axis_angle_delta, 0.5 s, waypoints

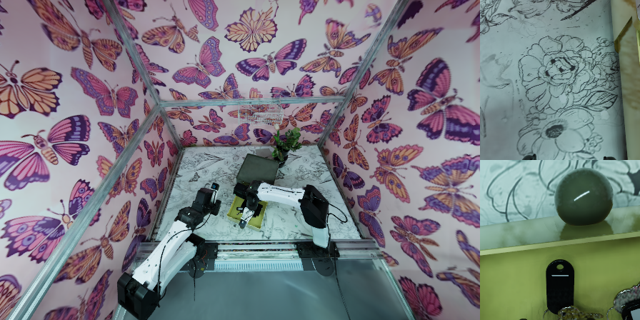R 166 28 56, -13 6 -99, 48 88 -1, 35. L 213 214 123, 59 -24 -77, -37 -93 0, 38. Camera -113 69 877, 63 1 -77, -1 -100 -3

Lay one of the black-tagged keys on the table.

right position: -0.4 0.4 -3.0; rotation: -0.83 -0.52 -0.20 0.5; gripper: 3.6
left position: 0.0 0.0 0.0; rotation: 0.03 -0.02 -1.00 0.1; gripper: 3.7
